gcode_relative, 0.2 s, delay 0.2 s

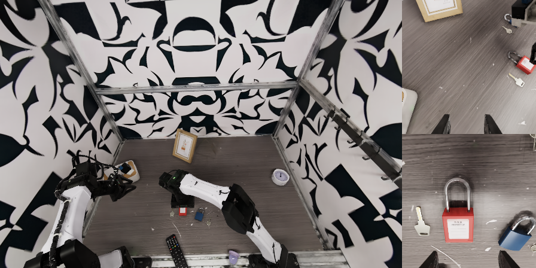R 232 72 72, -1 -1 -100, -1 -100 1, 58. L 281 307 202, 44 -54 -72, -76 -65 2, 35. Camera -62 -17 877, 70 0 -72, -2 -100 -2

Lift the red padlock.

T1 G91 G1 X-0.2 Y4.2 Z-4.2 A0.0 B0.0 C0.0 S58.6
T2 G91 G1 X0.0 Y0.0 Z0.0 A0.0 B0.0 C0.0 S35.7
